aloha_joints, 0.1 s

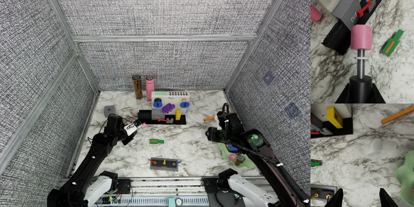R joints 21 52 60 -67 4 27, 208 -238 220, 51 12 -85, -7 -98 -18, 52. L joints -12 57 42 -36 18 42, 257 196 155, 51 -42 -75, -80 -54 -24, 30. Camera -118 64 887, 63 0 -78, -1 -100 -1
[-0.216, 0.999, 0.732, -0.635, 0.310, 0.733, 0.32, 0.365, 0.905, 1.051, -1.168, 0.063, 0.464, 0.56]

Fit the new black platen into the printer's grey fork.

[-0.186, 1.049, 0.803, -0.688, 0.440, 0.923, 0.00, 0.382, 0.991, 1.107, -1.120, -0.061, 0.340, 0.58]
